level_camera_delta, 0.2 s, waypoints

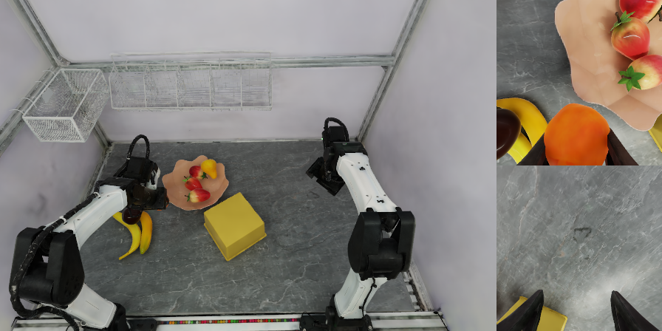R 238 727 520, 0 95 31, 75 21 -63, 66. L -307 783 482, 7 91 41, 100 -7 0, 46. Camera 892, 0 77 63, 100 1 0

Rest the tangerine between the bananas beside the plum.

R500500500500500500500 L478492474505495487495
